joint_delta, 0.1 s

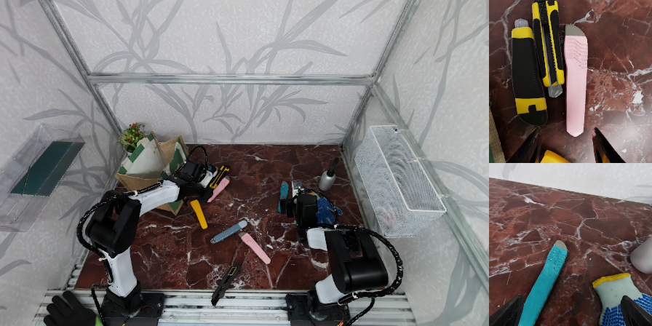R joints 9 88 24 35 7 -4, 383 -270 82, 87 0 -48, 7 -99 13, 95. L joints -24 110 70 -18 3 9, 417 103 61, 45 -27 -85, -55 -83 -3, 49. Camera -120 -62 929, 63 0 -78, 1 -100 0

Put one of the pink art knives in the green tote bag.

L499500496505510497501
